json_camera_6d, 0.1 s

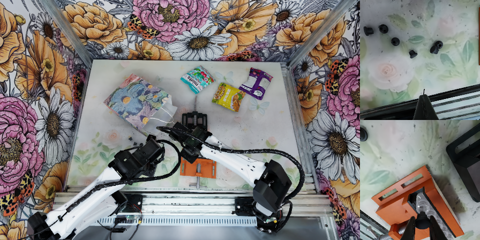R 49 145 832, -4 34 94, 61 -74 29, 18. L -135 182 775, 3 19 98, 96 28 -8, 0. Camera 912, 1 -35 -94
{"right": {"position": [0.049, 0.145, 0.832], "rotation": [-0.795, -0.581, 0.178, 0.606, -0.741, 0.288], "gripper": 0.018}, "left": {"position": [-0.135, 0.182, 0.775], "rotation": [0.287, -0.942, 0.176, 0.957, 0.276, -0.084], "gripper": 0.000}}

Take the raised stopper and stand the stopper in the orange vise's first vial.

{"right": {"position": [0.050, 0.147, 0.837], "rotation": [-0.794, -0.579, 0.187, 0.608, -0.740, 0.289], "gripper": 0.013}, "left": {"position": [-0.135, 0.182, 0.775], "rotation": [0.287, -0.942, 0.176, 0.957, 0.276, -0.084], "gripper": 0.000}}
